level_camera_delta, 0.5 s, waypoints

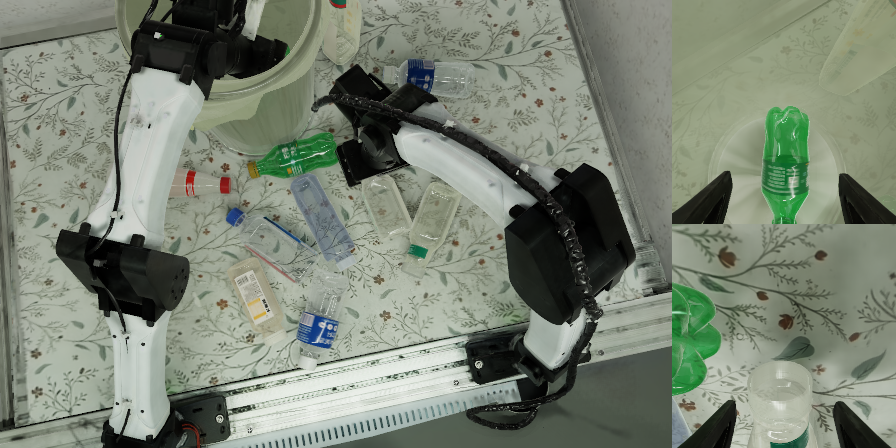R 61 734 236, -6 100 7, 94 3 35, 72. L -126 632 392, 22 83 51, 92 0 -40, 75. Camera 771, 0 98 17, 100 0 0

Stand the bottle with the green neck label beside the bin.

R496508502502500502476 L500403507527505501501
